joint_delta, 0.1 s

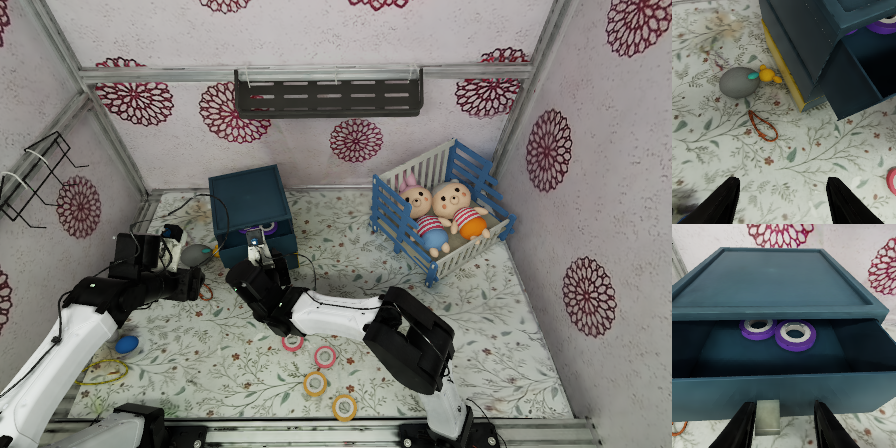R joints 60 112 77 7 45 20, 359 95 184, 92 20 -33, 22 -97 2, 43. L joints -9 62 54 -44 0 0, 295 259 193, 62 -10 -78, -16 -99 0, 64. Camera -139 -80 884, 64 0 -76, -1 -100 -1

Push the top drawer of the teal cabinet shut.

R462555582505438461499 L500500500500500500499
